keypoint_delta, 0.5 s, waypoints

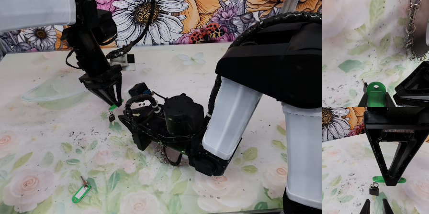R -98 425 393, -82 16 55, 56 0 83, 15. L -130 414 438, 32 91 -25, 77 -40 -50, 20. Camera 512, -1 71 71, 100 2 0

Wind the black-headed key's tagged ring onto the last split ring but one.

R500500500503502504498502496 L501499500500500501508498497
